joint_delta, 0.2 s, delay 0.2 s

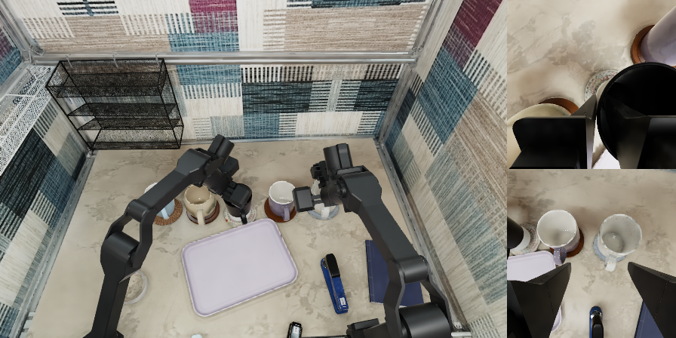R joints 8 85 74 -50 0 0, 360 -254 175, 49 7 -87, 14 -99 0, 70. L joints -32 131 120 -58 5 3, 443 11 93, 25 -27 -93, -60 -80 7, 7. Camera -101 -60 883, 63 -1 -78, -4 -100 -2

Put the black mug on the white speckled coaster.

R500500500500500500501 L501513497516500501527
